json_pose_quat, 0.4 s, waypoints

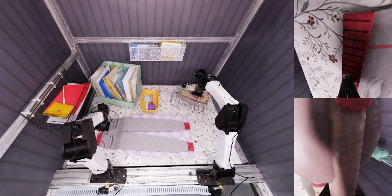R 539 -304 150, 43 -22 -88, 81 -35 48, 24. L 278 428 28, 2 40 -92, -3 -92 -40, 0. Camera -44 80 798, 63 1 -78, 1 -100 0
{"right": {"position": [0.539, -0.304, 0.150], "rotation": [0.214, 0.812, 0.529, 0.123], "gripper": 0.024}, "left": {"position": [0.278, 0.428, 0.028], "rotation": [0.205, -0.979, 0.018, -0.007], "gripper": 0.000}}

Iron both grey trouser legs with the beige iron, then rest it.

{"right": {"position": [0.543, -0.297, 0.154], "rotation": [0.210, 0.803, 0.543, 0.131], "gripper": 0.000}, "left": {"position": [0.267, 0.421, 0.019], "rotation": [0.191, -0.981, 0.020, 0.006]}}
